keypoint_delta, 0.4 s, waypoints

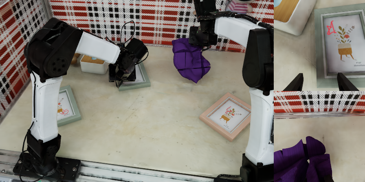R 254 509 812, 9 71 69, 99 -1 -13, 13. L -70 629 734, -18 78 61, 98 10 16, 52. Camera 694, 0 70 72, 100 0 0

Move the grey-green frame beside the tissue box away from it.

R500500500512500498487500502 L496492506511489514502501505
